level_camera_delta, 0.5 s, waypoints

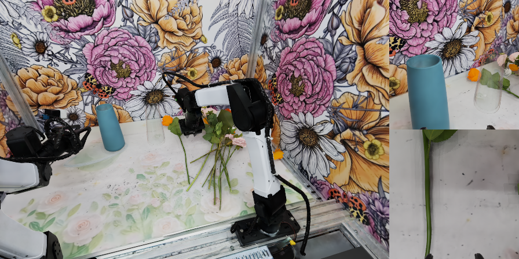R -17 545 742, -8 93 37, 96 -3 27, 32. L -391 402 579, 34 2 94, 94 -1 -33, 45. Camera 633, 0 57 82, 100 0 0

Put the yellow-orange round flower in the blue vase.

R481512493483498497499 L483485462509507496499
